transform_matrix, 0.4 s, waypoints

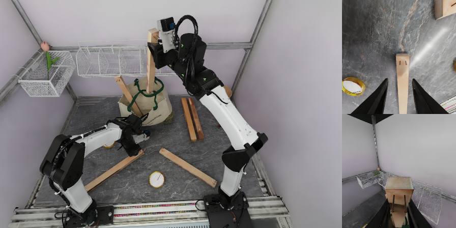R 425 -24 569, 82 56 8, 56 -83 1, 32. L 278 123 64, 7 -6 -100, -84 -54 -3, 47. Camera -135 -24 855, 63 -7 -77, -10 -99 2
right matrix: -0.071 0.562 0.824 0.425 -0.030 -0.827 0.561 -0.024 0.997 0.015 0.076 0.569; gripper: 0.032
left matrix: 0.536 -0.841 0.073 0.278 -0.839 -0.540 -0.064 0.123 0.093 -0.027 -0.995 0.064; gripper: 0.047

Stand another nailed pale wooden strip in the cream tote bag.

right matrix: -0.173 0.546 0.820 0.426 -0.105 -0.838 0.536 -0.027 0.979 0.006 0.202 0.604; gripper: 0.000
left matrix: 0.528 -0.849 0.026 0.269 -0.847 -0.529 -0.043 0.126 0.051 0.000 -0.999 0.060; gripper: 0.046
